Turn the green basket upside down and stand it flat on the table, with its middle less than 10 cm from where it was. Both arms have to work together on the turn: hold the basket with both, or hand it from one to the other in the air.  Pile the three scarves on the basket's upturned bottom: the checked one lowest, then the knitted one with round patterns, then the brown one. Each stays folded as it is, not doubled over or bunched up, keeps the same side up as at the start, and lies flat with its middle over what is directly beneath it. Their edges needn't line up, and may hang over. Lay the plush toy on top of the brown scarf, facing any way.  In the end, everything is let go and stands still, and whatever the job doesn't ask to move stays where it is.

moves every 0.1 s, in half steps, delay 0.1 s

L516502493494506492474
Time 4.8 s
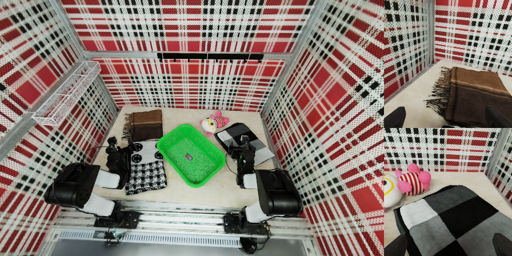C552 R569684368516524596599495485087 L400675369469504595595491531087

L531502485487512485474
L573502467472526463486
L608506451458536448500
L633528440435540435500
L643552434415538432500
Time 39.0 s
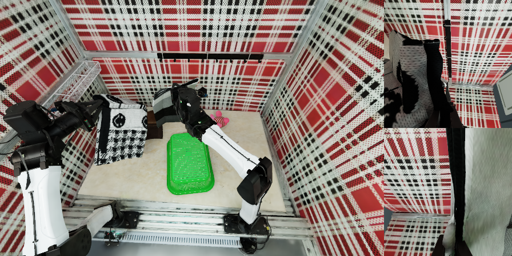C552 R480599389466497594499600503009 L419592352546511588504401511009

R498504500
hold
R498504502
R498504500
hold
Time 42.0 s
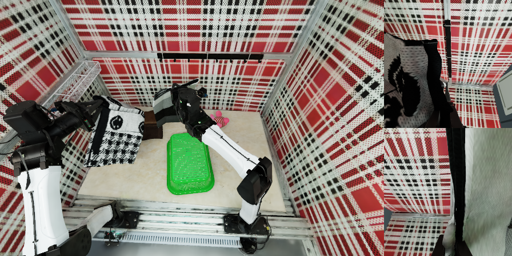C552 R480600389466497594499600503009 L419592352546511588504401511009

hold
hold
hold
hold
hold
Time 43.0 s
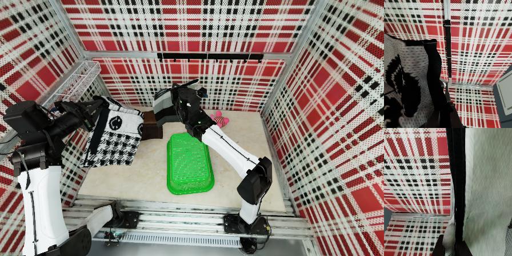C552 R480600389466497594499600503009 L419592352546511588504401511009

hold
hold
hold
hold
hold
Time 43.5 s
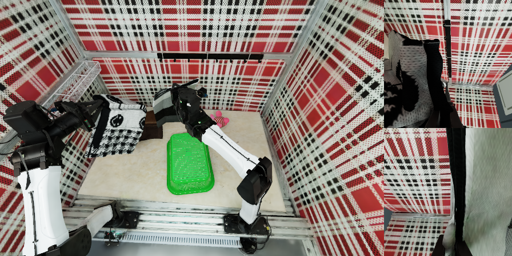C552 R480600389466497594499600503009 L419592352546511588504401511009

hold
hold
hold
hold
hold
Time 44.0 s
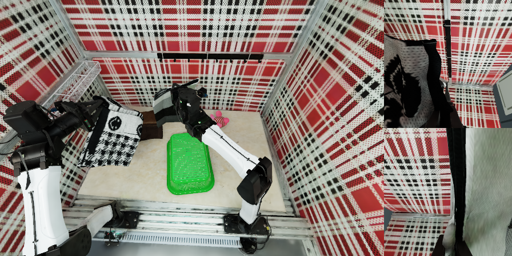C552 R480600389466497594499600503009 L419592352546511588504401511009

hold
hold
hold
hold
hold
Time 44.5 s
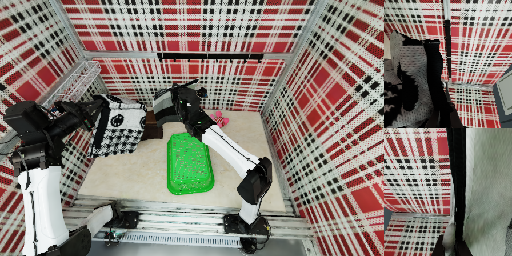C552 R480600389466497594499600503009 L419592352546511588504401511009

hold
hold
hold
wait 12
R500508502
R498518504
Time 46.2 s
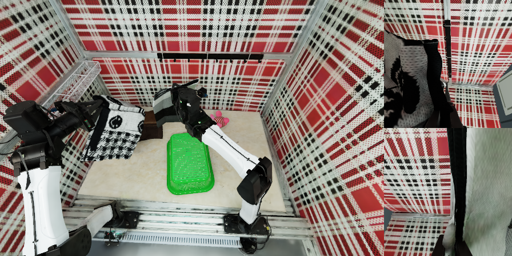C552 R480600389466497594499600503009 L419592352546511588504401511009

R498542508496500498492
R496558508492500498492
R504558494490500496492
R509552482488500497492
R522538451484500497492
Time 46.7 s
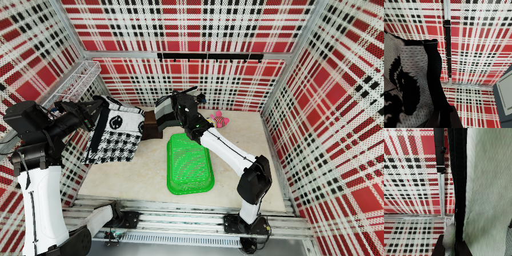C552 R479615390466506594505600495009 L419592352546511588504401511009

R533516424484500499492
R544508400482500501492
R545514388482500501492
R545544390476502497492
R545576396470504491492
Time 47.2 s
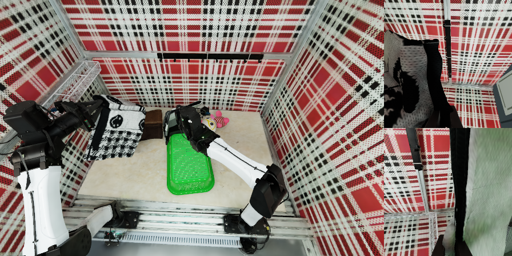C552 R485624374465518592507598483009 L419592352546511588504401511009

R544598400465504488492
R544608398463504488492
R547608396465504488492
R547604396465502488492
R547606396467500485492
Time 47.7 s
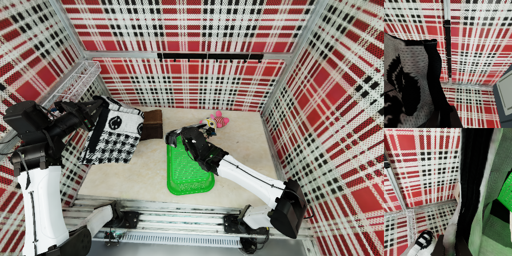C552 R492643355467538586514593465009 L419592352546511588504401511009

R545608396467496485492
R547616394467496483492
R549618394467494483492
R549616396467494481492
R549618396467494481492
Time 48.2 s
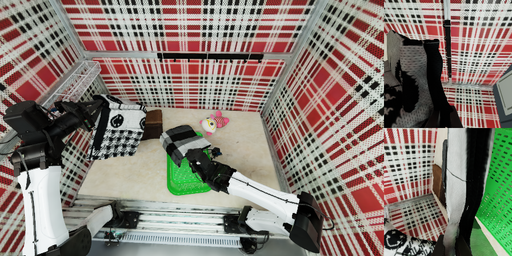C552 R498662337465553577521585451009 L419592352546511588504401511009

R546608406469492481492
R544602414471492481492
R541586430473490481492
R537576438475490481492
R534564448479490481492
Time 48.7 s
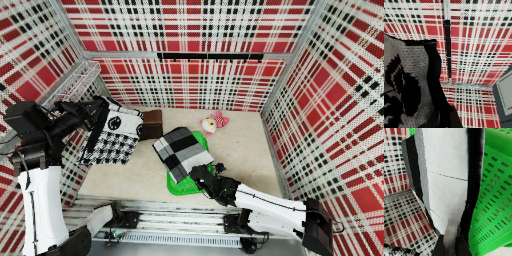C552 R502676324463563569527578443009 L419592352546511588504401511009

R530558453481490481492
R528548463483492481492
R527540471485496483492
R527536475487498483492
R529534477489498482492
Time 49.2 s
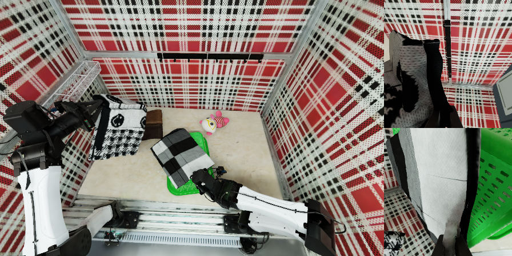C552 R503679321461566564529575441009 L419592352546511588504401511009

R529534477489498482492
R529534479489498482492
R527532481491498482492
R525528485491500484492
R522522489493500486492
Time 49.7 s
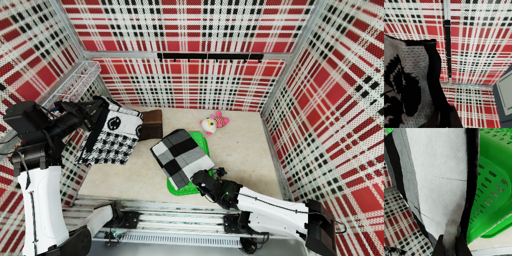C552 R504682319462569562533572439009 L419592352546511588504401511009

R516514493496502490492
R512508497498502494492
R506502500
hold
R500498504
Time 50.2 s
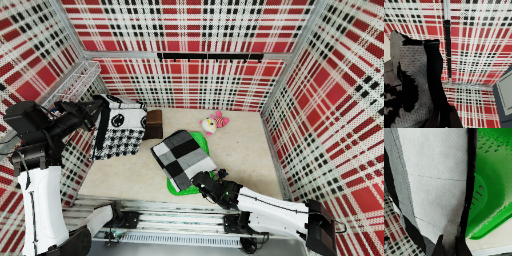C552 R506684317465572560536569437009 L419592352546511588504401511009

R500498504
R500498504
R500498504
R500498504
R500498504
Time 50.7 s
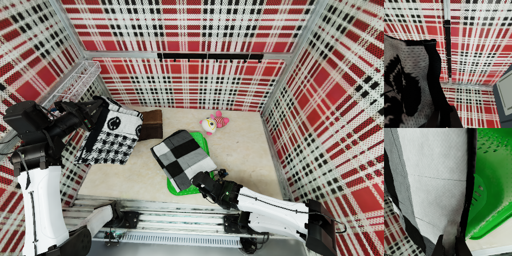C552 R506684317465572560536569437009 L419592352546511588504401511009

R500498504
R500498504
R500498504
R498498502
hold
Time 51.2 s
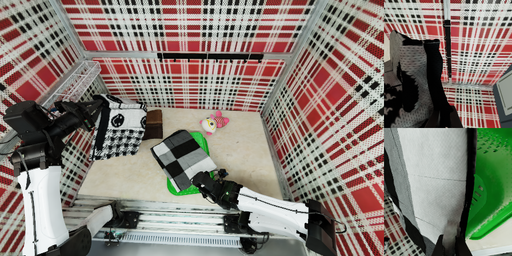C552 R506684317465572560536569437009 L419592352546511588504401511009

hold
hold
hold
hold
hold
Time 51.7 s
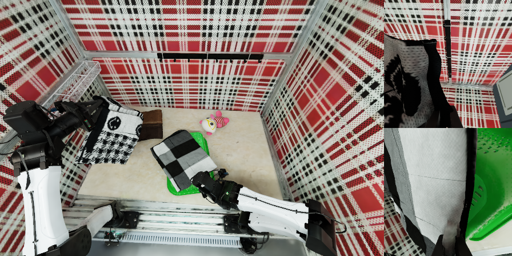C552 R506683318465572560536570438009 L419592352546511588504401511009

hold
hold
hold
hold
hold
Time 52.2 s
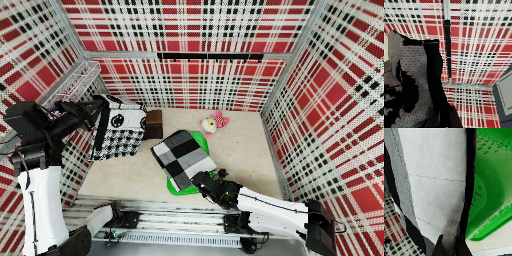C552 R506683318466572560536570438009 L419592352546511588504401511009

hold
hold
hold
hold
hold
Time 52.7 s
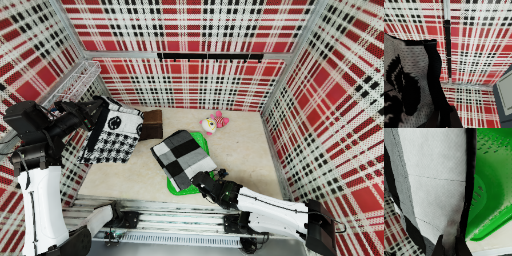C552 R506683318466572560535570438009 L419592352546511588504401511009

hold
hold
hold
hold
hold
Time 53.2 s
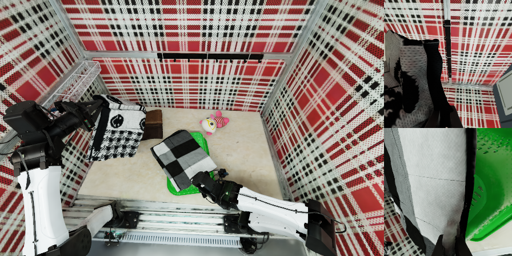C552 R506683318466572561535570438009 L419592352546511588504401511009

hold
hold
hold
hold
hold
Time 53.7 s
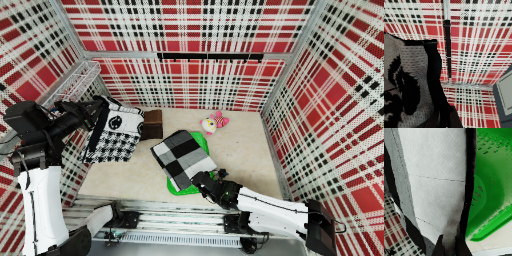C552 R506683318466572561535570438009 L419592352546511588504401511009

hold
hold
hold
hold
hold
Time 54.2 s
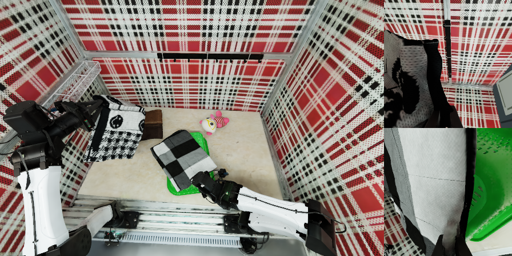C552 R506683318466572561535570438009 L419592352546511588504401511009

hold
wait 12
R500498500500500500522
R500498500500500500522
R500496500500500500517 L502500498
R500494500
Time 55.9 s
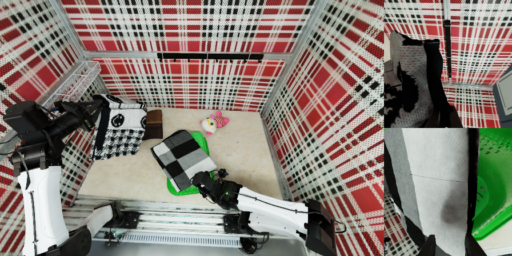C552 R506684318466572561535570438029 L419592352546511588504401511009

R502482498 L514500497
R502468494 L524500497
R507440486 L542500494502500498492
R513420479 L552500492
R549418478 L568502491502492496492
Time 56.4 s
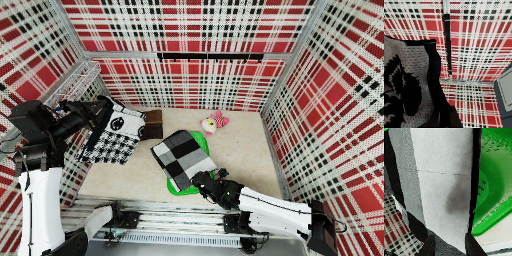C552 R506679316465572560537569438029 L425591351549511586506401509009

R585434476 L578506495500488496492
R630460486498506494500 L590510500500482494492
R654478495498506492500 L596510504500476494492
R661496519496508490500 L606508507502470494492
R649512529496504490500 L611504513502464494492
